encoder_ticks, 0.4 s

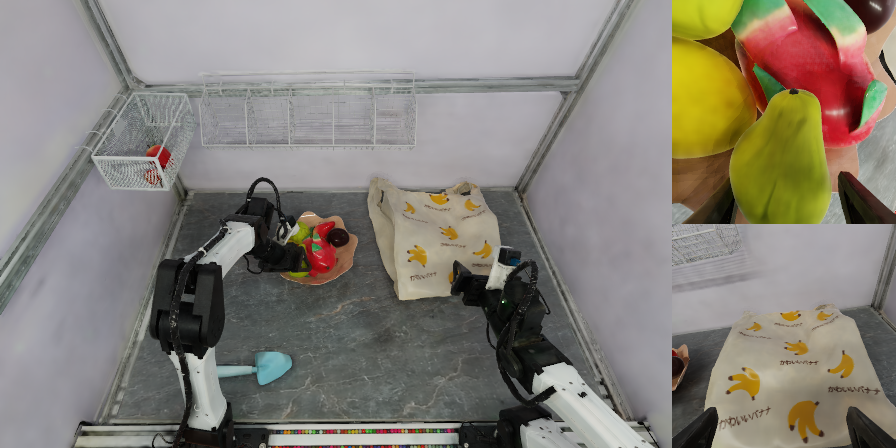R joints 12 48 21 12 9 13, 321 -262 193, 96 5 -26, 0 -98 -18, 92. L joints -9 112 83 -48 28 2, 399 163 80, 13 -50 -86, -28 -85 45, 70. Camera -112 57 891, 63 0 -78, -1 -100 -1
2189,2597,2291,2181,2153,2198,92,1949,3326,2997,1507,2365,2073,70

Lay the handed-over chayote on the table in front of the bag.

2393,2525,2273,2173,1986,2553,92,1946,3331,2993,1539,2348,2052,70
